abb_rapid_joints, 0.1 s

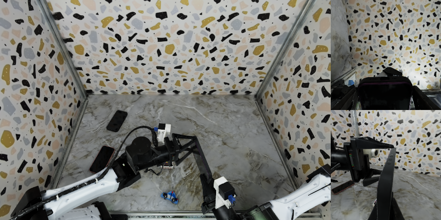R joints 113 54 40 -15 90 29, 82 -75 302, 93 37 2, 37 -93 1, 14. L joints -53 64 41 22 18 -89, 187 -35 322, 32 -95 -1, -2 -1 100, 74. Camera -138 62 889, 65 -1 -76, 0 -100 1
T_ROB_R: MoveAbsJ [113.2,54.1,39.9,-14.9,90.5,29.2], vmax, fine, tool0;
T_ROB_R: g_MoveTo 13.7;
T_ROB_L: MoveAbsJ [-52.7,64.4,41.2,22.3,18.1,-89.2], vmax, fine, tool0;
T_ROB_L: g_MoveTo 73.9;

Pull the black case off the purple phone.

T_ROB_R: MoveAbsJ [116.6,56.3,39.8,-14.9,88.2,28.2], vmax, fine, tool0;
T_ROB_R: g_MoveTo 0.0;
T_ROB_L: MoveAbsJ [-54.2,63.6,38.3,25.3,15.1,-89.9], vmax, fine, tool0;
T_ROB_L: g_MoveTo 63.6;
